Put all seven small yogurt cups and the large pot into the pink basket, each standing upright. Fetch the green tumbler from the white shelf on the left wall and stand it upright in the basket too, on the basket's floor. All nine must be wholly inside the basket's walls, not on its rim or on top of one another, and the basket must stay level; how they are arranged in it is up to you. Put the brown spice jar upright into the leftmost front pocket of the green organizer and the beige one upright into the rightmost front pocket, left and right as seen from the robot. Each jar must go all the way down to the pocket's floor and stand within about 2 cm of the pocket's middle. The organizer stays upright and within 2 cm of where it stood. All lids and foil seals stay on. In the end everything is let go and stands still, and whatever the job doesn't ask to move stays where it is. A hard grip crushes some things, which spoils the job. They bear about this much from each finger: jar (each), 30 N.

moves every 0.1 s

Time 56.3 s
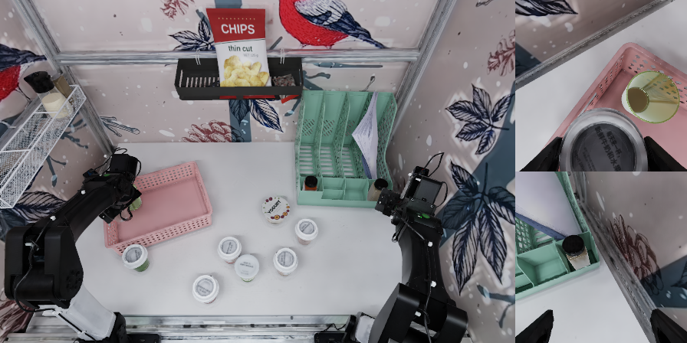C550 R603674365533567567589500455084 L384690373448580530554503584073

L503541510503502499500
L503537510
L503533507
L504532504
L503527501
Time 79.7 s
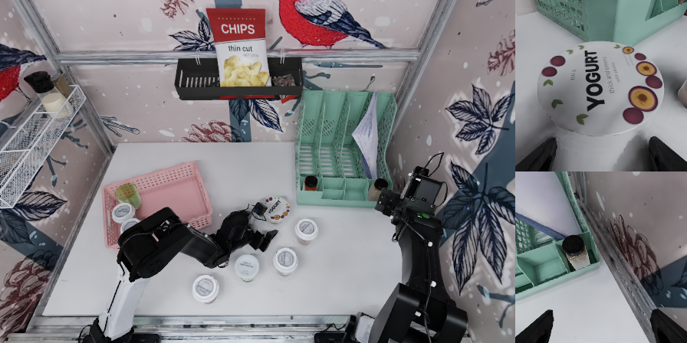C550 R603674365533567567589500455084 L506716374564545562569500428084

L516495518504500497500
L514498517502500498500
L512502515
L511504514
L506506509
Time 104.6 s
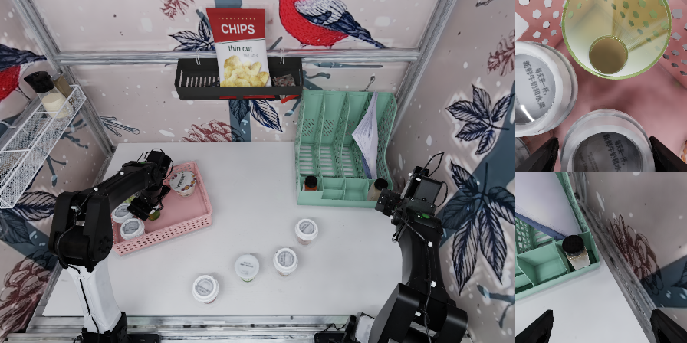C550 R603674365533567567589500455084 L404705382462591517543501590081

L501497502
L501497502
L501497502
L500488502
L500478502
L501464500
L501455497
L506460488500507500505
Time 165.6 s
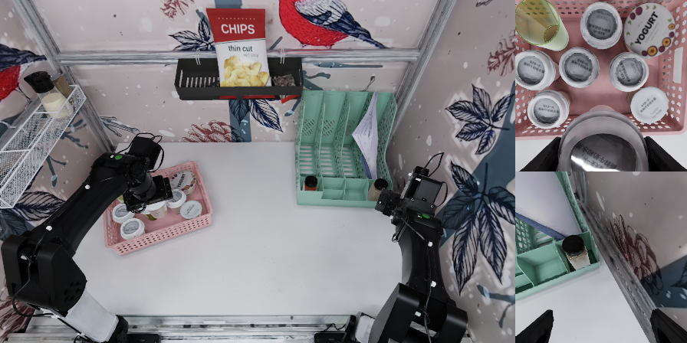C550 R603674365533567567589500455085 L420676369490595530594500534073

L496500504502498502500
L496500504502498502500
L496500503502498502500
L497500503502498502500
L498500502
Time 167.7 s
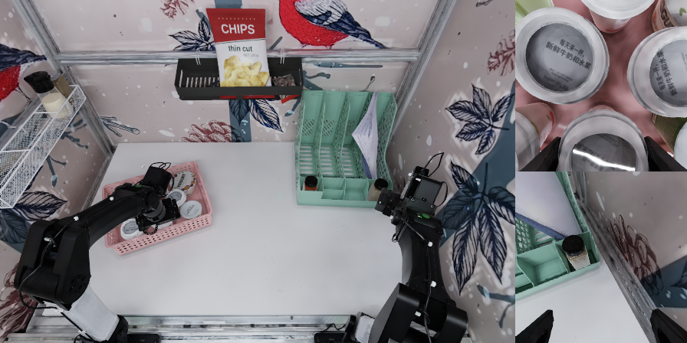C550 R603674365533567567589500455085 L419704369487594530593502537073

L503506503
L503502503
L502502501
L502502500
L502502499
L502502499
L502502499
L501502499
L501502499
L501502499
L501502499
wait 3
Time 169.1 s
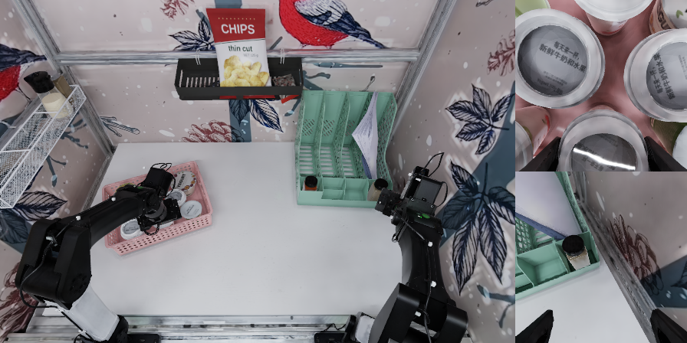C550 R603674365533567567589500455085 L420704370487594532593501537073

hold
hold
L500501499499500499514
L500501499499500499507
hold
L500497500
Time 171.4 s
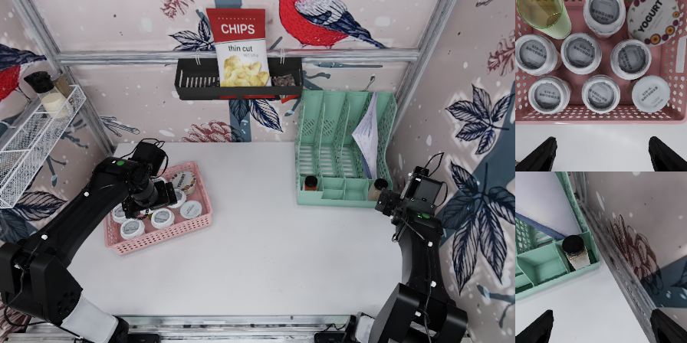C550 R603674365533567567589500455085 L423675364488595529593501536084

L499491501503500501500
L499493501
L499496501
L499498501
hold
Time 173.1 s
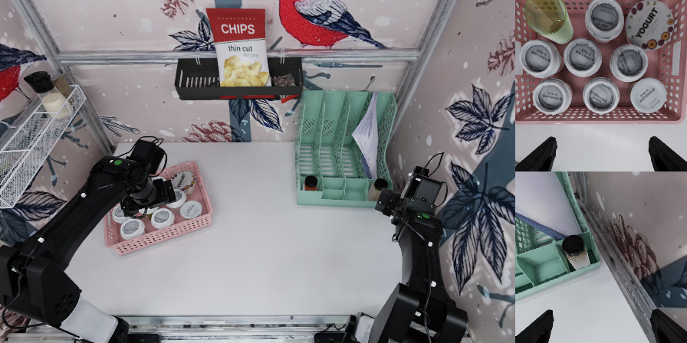C550 R603674365533567567589500455085 L422673364487594531593501536084

done
